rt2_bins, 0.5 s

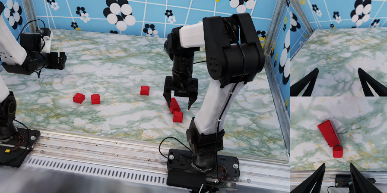R 184 -218 71, -1 -1 -100, 2 -100 1, 57. L 380 305 78, 90 4 -42, 2 -100 -4, 92. Camera -537 -229 687, 76 13 -63, 17 -98 0

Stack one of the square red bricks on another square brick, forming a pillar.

0 127 128 110 128 129 128 97 128 128 128 128 128 128 0
